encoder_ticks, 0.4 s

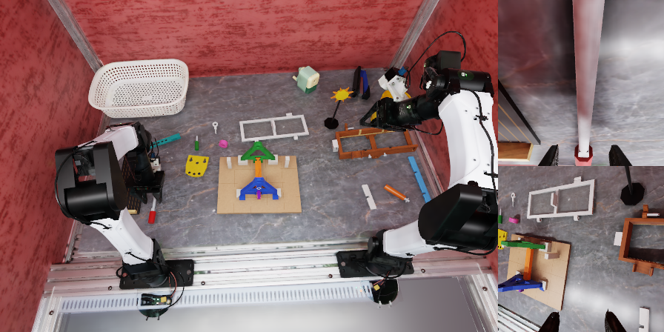R joints -14 84 87 -76 -32 -10, 309 -287 242, 37 44 -82, 11 -90 -43, 32. L joints 7 103 62 -70 -3 7, 217 337 29, -35 1 -94, -2 -100 0, 39. Camera -133 34 831, 49 0 -87, -5 -100 -2
1889,3002,3036,1189,1685,1938,32,2128,3216,2757,1257,2019,2133,39

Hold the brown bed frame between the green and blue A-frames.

1889,3002,3036,1189,1685,1938,33,2130,3228,2735,1297,2020,2130,39
